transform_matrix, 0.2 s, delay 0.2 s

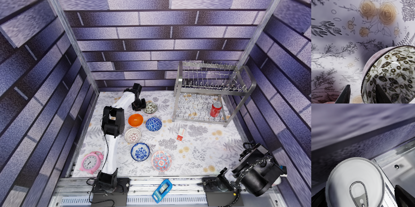R 23 -563 53, -41 -74 -53, -89 46 4, 93. L 498 155 62, 22 -25 -94, 16 -95 28, 37. Camera -130 56 884, 64 0 -77, -1 -100 -1
right matrix: -0.215 -0.887 -0.408 0.023 -0.486 0.459 -0.743 -0.563 0.847 0.039 -0.530 0.053; gripper: 0.093
left matrix: 0.963 0.157 0.218 0.498 0.210 -0.946 -0.246 0.155 0.167 0.283 -0.944 0.062; gripper: 0.037

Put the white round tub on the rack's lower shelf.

right matrix: -0.227 -0.903 -0.366 0.027 -0.492 0.431 -0.757 -0.574 0.841 0.008 -0.542 0.042
left matrix: 0.963 0.156 0.220 0.499 0.210 -0.946 -0.247 0.155 0.170 0.284 -0.944 0.062; gripper: 0.038
